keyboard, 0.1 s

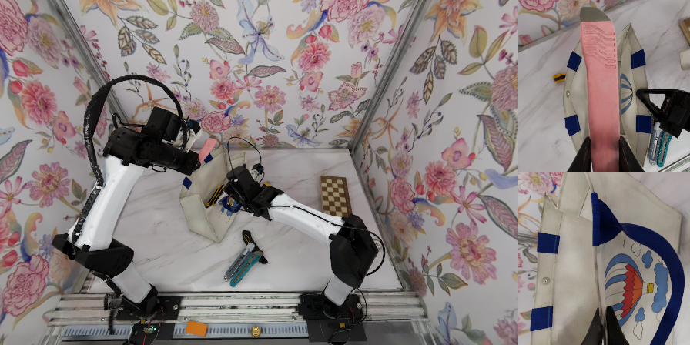R -95 662 489, -43 58 70, 65 73 -21, 6. L -201 518 470, 25 82 52, 90 0 -43, 25. Camera 873, 0 77 64, 100 0 0

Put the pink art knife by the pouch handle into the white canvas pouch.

R> x6 L> f4 w1 x25
